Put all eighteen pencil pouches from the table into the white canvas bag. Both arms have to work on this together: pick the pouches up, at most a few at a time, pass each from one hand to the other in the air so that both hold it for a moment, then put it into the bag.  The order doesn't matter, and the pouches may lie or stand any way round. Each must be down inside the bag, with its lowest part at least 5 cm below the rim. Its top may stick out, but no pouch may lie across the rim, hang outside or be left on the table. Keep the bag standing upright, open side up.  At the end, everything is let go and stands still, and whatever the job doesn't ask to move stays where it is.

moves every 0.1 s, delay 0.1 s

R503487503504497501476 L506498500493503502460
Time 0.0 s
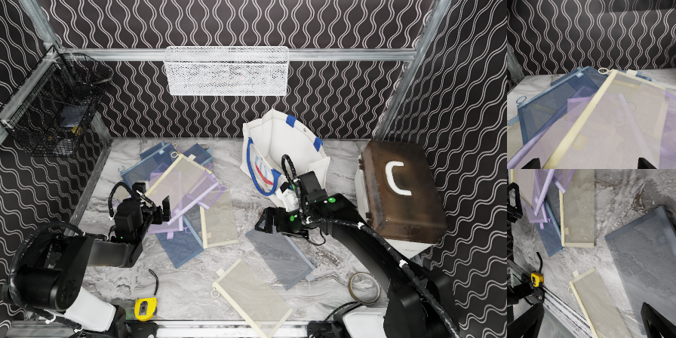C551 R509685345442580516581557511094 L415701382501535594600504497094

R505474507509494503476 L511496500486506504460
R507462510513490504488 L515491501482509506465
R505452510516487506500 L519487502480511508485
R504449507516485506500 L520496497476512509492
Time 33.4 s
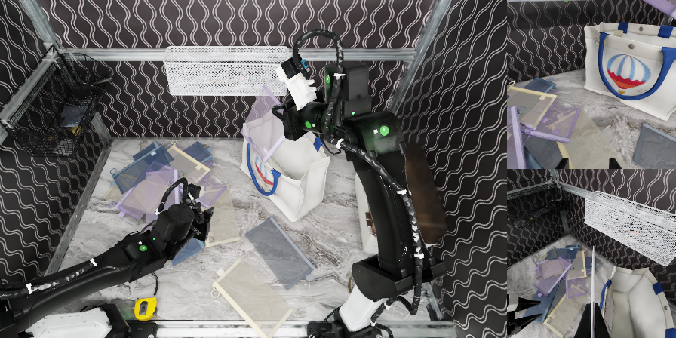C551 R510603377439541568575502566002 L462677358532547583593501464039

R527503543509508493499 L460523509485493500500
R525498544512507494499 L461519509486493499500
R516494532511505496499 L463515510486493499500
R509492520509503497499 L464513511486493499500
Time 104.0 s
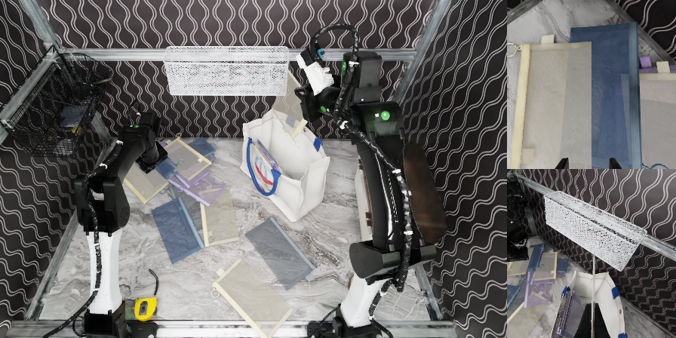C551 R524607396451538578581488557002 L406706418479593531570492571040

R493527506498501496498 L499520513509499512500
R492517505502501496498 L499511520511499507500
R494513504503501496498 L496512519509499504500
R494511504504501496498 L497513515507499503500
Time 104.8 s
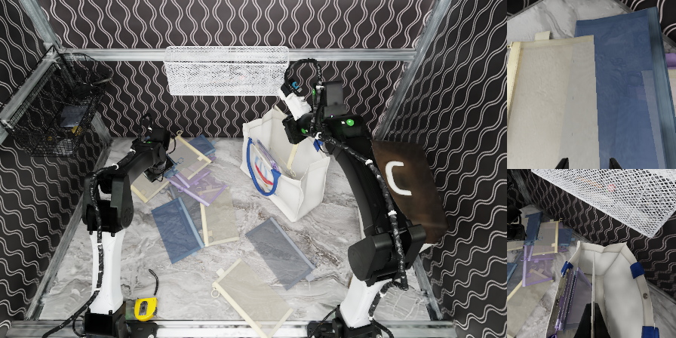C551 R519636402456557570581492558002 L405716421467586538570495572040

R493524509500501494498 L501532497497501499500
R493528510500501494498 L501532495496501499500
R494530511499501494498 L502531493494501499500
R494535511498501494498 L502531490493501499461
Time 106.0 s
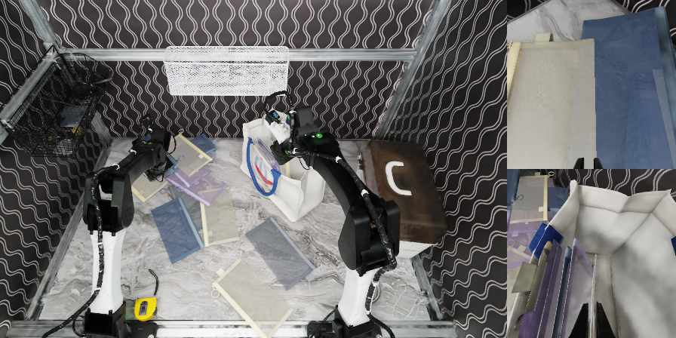C551 R515667406466572561582490557016 L404716421465586537569497572011

R497497503503499499500 L515453488
R500486496505499501500 L522451484505505500491
R503475488506498502500 L530446482512509500491
R506464481508498504500 L536445480518513501491
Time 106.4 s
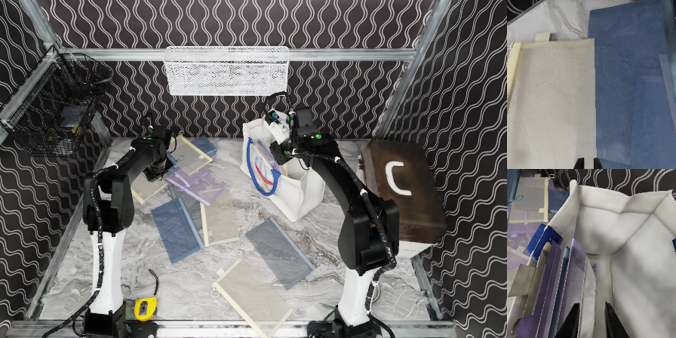C551 R515668407466572561582490557025 L407713415466589530570502571010

R508448477511497506500 L539444488524515501491
R508442474512496508540 L539448496527515502491
R507445472511496509540 L538452498527515502491
R506457468504493511526 L537453498527515503491
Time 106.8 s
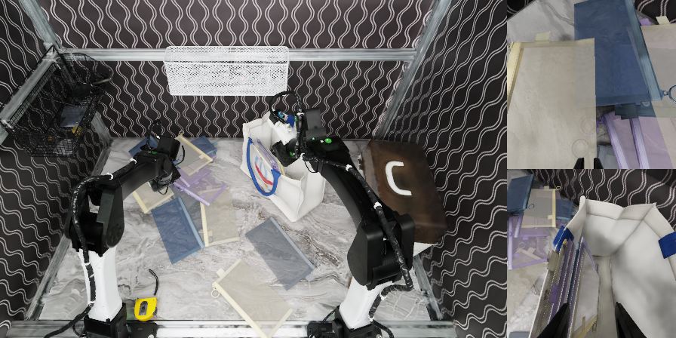C551 R517658400462566565581490558054 L418707403471586543580497560011

R503465465497491512506 L536452497528515502491
R501472460492489513500 L536449497529515502491
R499475454489488514500 L536448497529515502491
R497471450489487515500 L537448497529514501491
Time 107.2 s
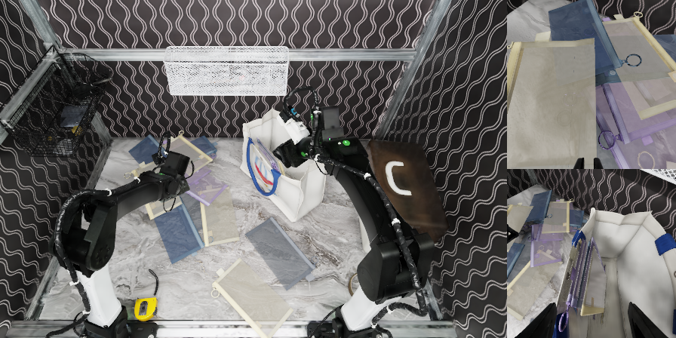C551 R520651392452563561578500562069 L429705395478578558589492545011

R497466447489487516500 L538449495529514501491
R497464447490486516500 L538449493528514501491
R496467446489486516500 L538449492528514500491
R496470445488486516500 L537448492528514499491
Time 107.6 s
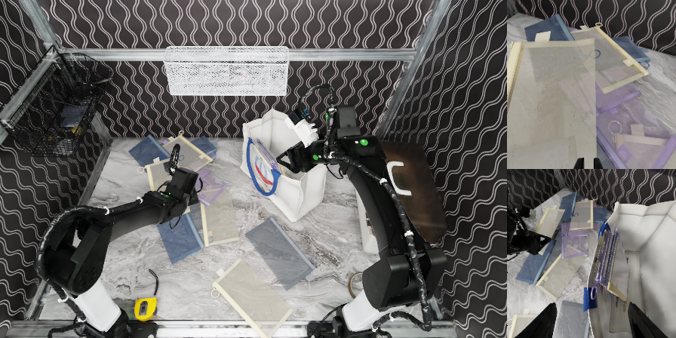C551 R521645380438562548571518568069 L440702388487568572596490527011

R496471443488486515500 L537448491528513499491
R496470443488485516500 L538448490528513498491
R496469442489485516500 L539448488528514498491
R495474454493488512500 L538448487528514497491
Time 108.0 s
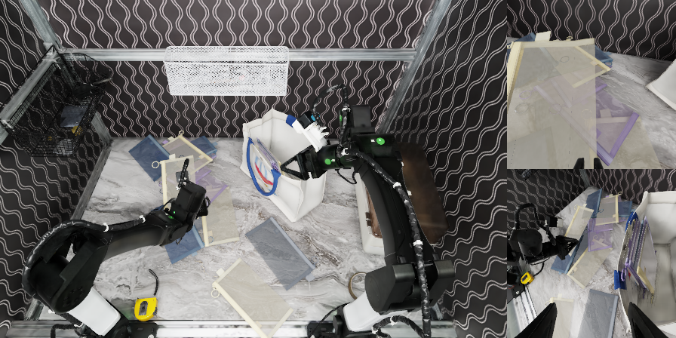C551 R521640368426559533561535571069 L451699381498557582599490509011

R495480466496492509500 L538447486527513497491
R495483477499494506500 L538445486527513496491
R497484484501496505500 L539445484527513495491
R497485486502497504500 L537446483527513495491
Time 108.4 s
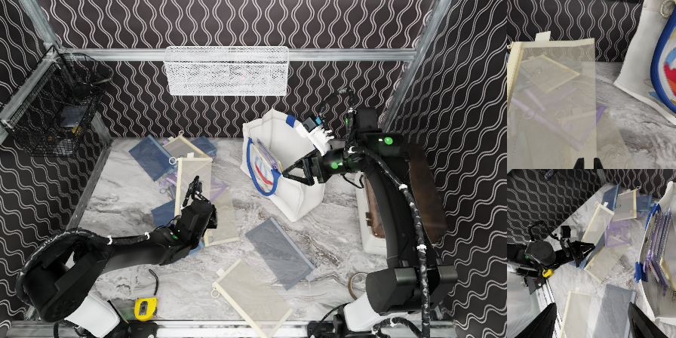C551 R521638362421556525554544572069 L462696373512545589599494490011

R497485488502497503500 L537446482526513494491
R498486490502498503500 L537446481526513494491
R499490493 L538447480525514493491
R500497496 L537450478524514494491
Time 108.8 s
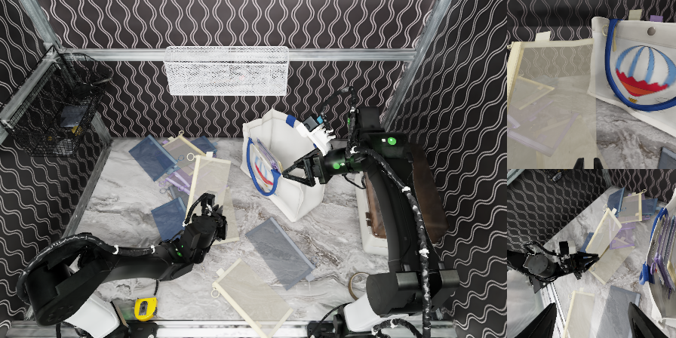C551 R520634359419553524551544574069 L473691366526531591596499473011

L537454478523514494491
R501503502 L537457476522514495491
R501503502 L537458475522514495491
R500503502 L526460482518510493491
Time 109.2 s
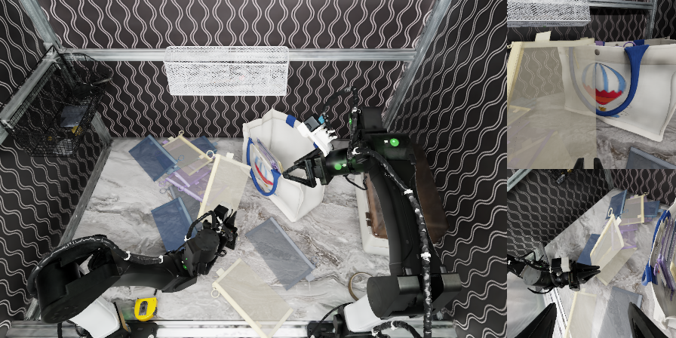C551 R520633358418552524550544574069 L484687358541518590590507458011

R500503502 L524460483517510493491
R500503502 L522461484516510493491
R500503502 L523463482515510493491
R500503502 L519467485512508493491
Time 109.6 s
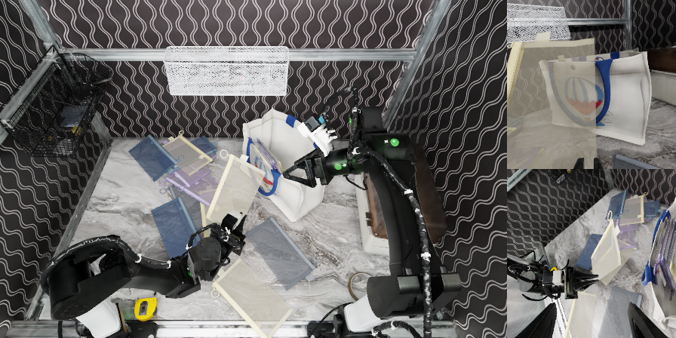C551 R520633358418552524550544574069 L491684354549509587586513450011

R500503502 L516466487511507492491
R500503502 L515466489511507492491
R500503502 L515466488511507491491
R500503502 L515467488510507491491
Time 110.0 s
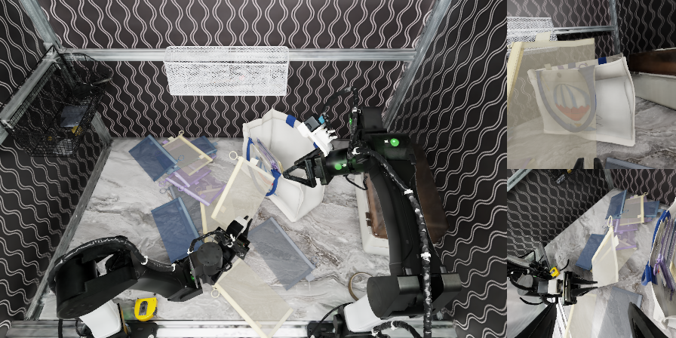C551 R520633358418552524550544574069 L495683351554506584582517446011

R500503502 L514466489509506491491
R500502502 L513465490509506491491
L513466490509506491491
L514466490509506491491
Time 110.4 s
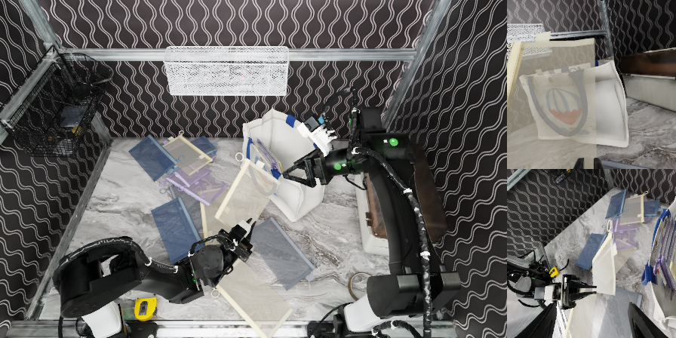C551 R520634359418552524550545574069 L497683349557504582580520443011

L512467492508505490491
L510466494507504490491
L508465495507503489491
L507465496506502489491
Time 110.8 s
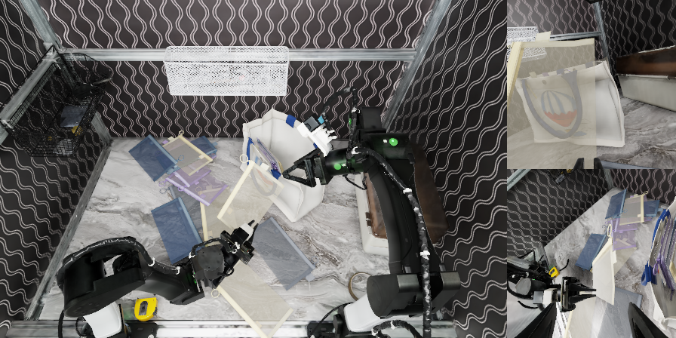C551 R520634359418552524550544574069 L498683348560503580578522441011

L507465496506502489491
L507466496506502489491
L505469497505502490491
L502476498504501492491
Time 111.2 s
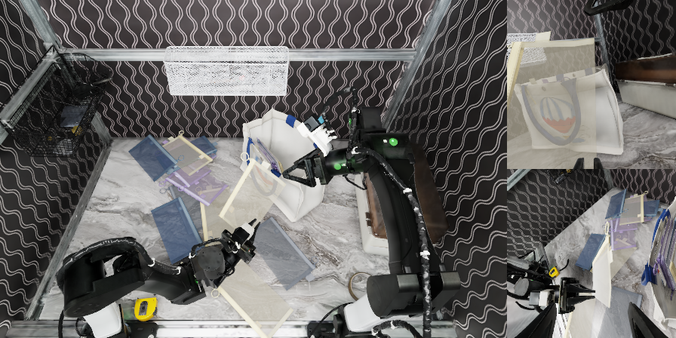C551 R520634359418552524550545574069 L500680347560498580578521441011

L500484498503501495491
L499488498502501497491
L499492499
L500497499
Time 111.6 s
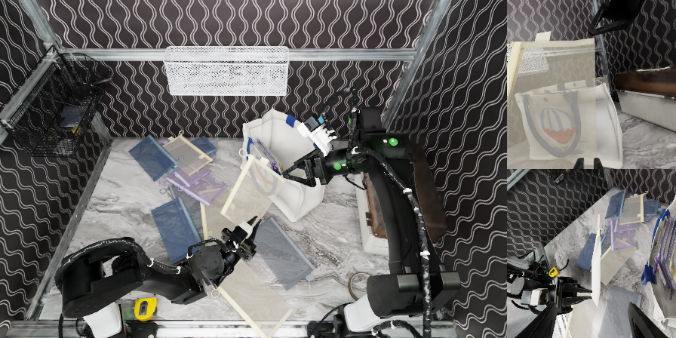C551 R520634359418553524550545574069 L501675347561493579579518441011

L500501500
L500504500
L500504501
L500504501
L500504500
L500504501
L500504501
L500504501
L500504501
R488507503 L500504501
R476514507 L500503500
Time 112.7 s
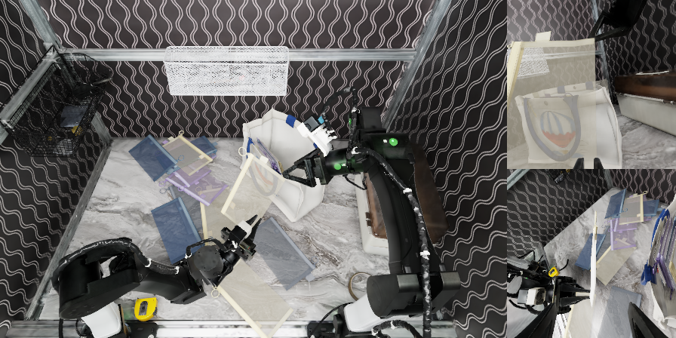C551 R520634359419553524551544574069 L501674347561492579578518441011

R467521509 L500503500
R464521511 L500502500
R465516514504502500500
R465514515505503500500
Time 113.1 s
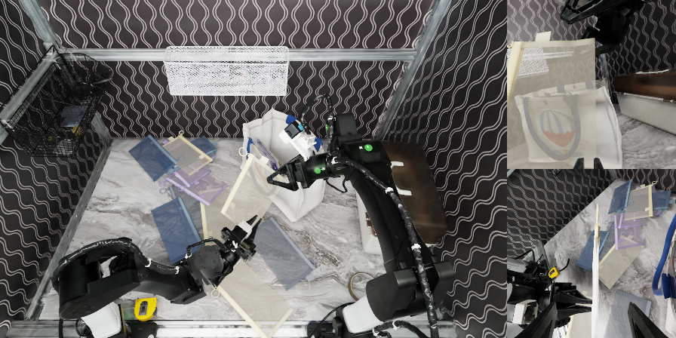C551 R510643361419555520549547573069 L501674347561492579578518440011

R477506513506503501460
R489501510505503501460
R498497508504503501460
R499497504503502501470
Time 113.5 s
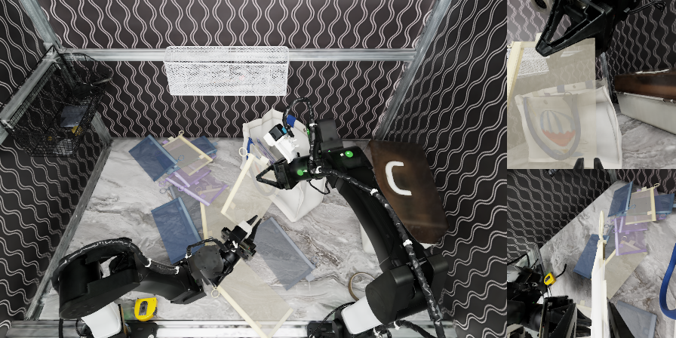C551 R503646363419554522550545574026 L501674347561492579578518440011

R500499502502501500479
hold
R499498499
R499498499
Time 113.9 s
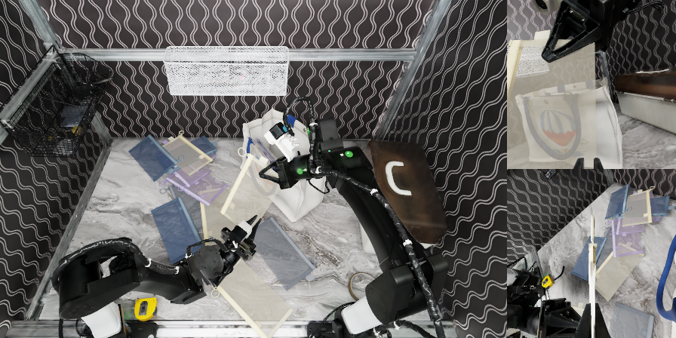C551 R503646365419554524552545573003 L500675347561493579578518441011

R499498499
R499498499
R499498499
R499498499
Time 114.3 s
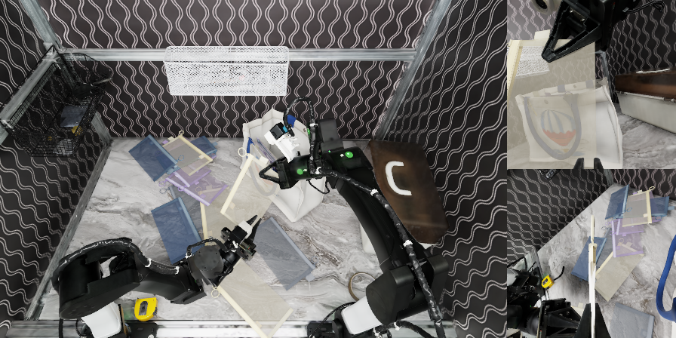C551 R503646364419554524552545573003 L500675347561493579578518441011

R499498499
hold
L500500500500500500524
L500500500500500500524
L500500500500500500518
hold
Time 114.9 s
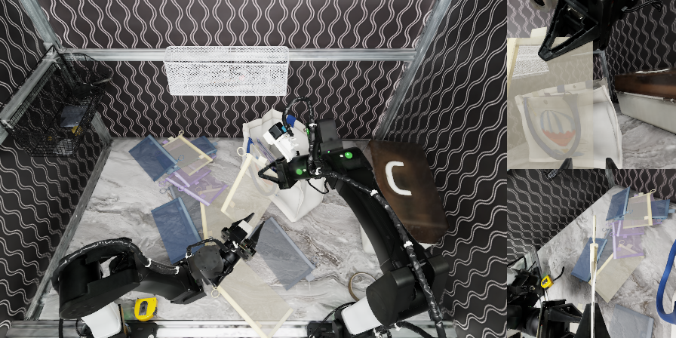C551 R502645364419553525551543575002 L501675347561493579578518441033

R502502500
R502502500
R503488502502503499498 L490502490
R504474503506506497498 L481503479
R505460505510508496498 L468505485497496499507
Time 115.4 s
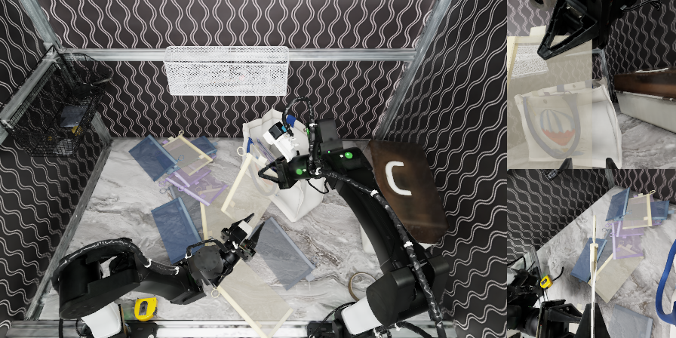C551 R502645365419553526552542575002 L500676345562494578578519440033

R505451505513509496498 L461498496495491495507
R505452504512510496498 L459494514493487492500
R506457505510511495498 L458500525491484493500
R507460506509512495498 L457508531489484495500
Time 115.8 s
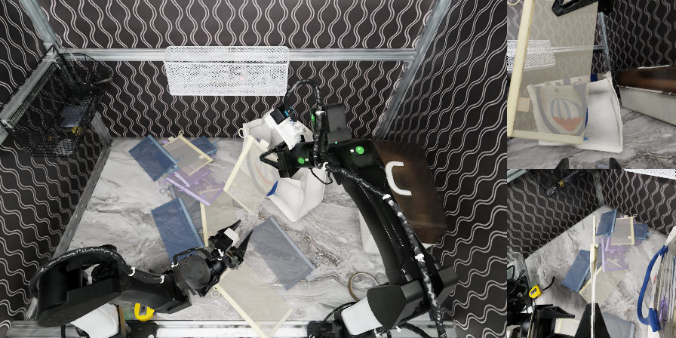C551 R503629366423551539558528577002 L491677343558496581581515443040

R508462508509512494498 L458513531488484496500
R509467513509513494498 L460514529487485496500
R510471518509513493498 L461514527487486496500
R513476524509514493498 L461514527487486496500
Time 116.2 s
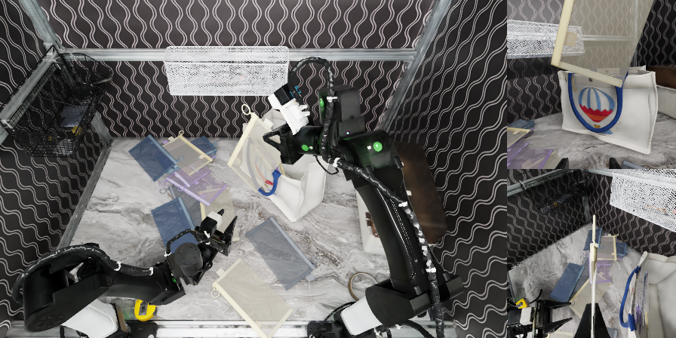C551 R505613366429545554565513575002 L479678353544502590589505456040

R516477527510514492498 L461514527487486496500
R520483532509512493498 L462514526487487497500
R523488536508511493498 L464512526488487496500
R526497540506509494498 L466509526488488495500
